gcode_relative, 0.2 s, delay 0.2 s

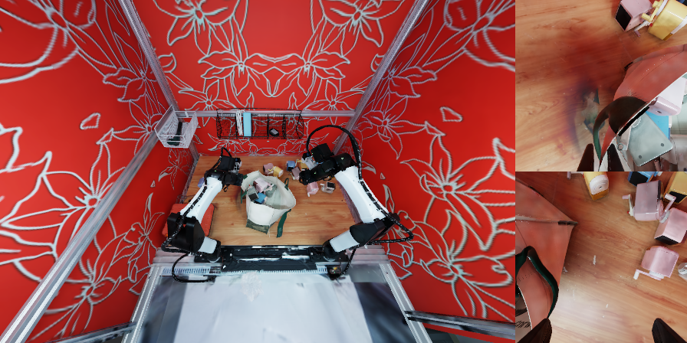R 307 -189 273, 38 14 -92, 36 -93 0, 79. L 354 180 198, 51 -29 -81, -32 -94 13, 10. Camera -149 80 879, 64 -1 -77, -1 -100 1

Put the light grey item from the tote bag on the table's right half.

T1 G91 G1 X-25.0 Y44.8 Z4.9 A0.4 B-1.0 C9.1 S79.6
T2 G91 G1 X0.0 Y0.0 Z0.0 A0.0 B0.0 C0.0 S0.0
